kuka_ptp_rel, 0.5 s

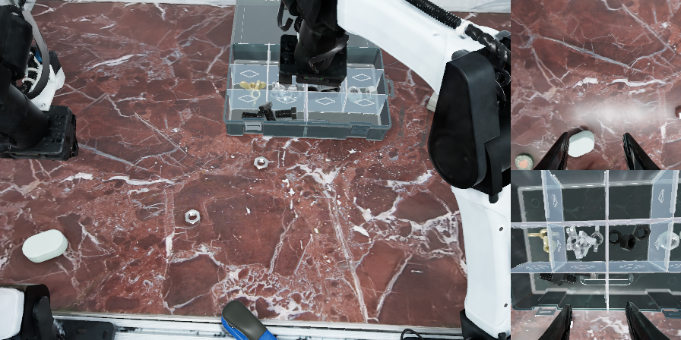R joints 32 125 112 -62 4 31, 424 -61 112, 27 8 -96, 1 -100 -8, 48. L joints 1 69 56 -61 1 1, 247 305 143, 28 0 -96, 0 -100 0, 49. Camera -124 -5 708, 53 3 -85, 5 -100 0

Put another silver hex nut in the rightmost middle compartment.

R: PTP_REL {A1 15.06, A2 -0.05, A3 -12.25, A4 6.30, A5 6.97, A6 19.58}
R: GRIP(48.9)
L: GRIP(49.9)
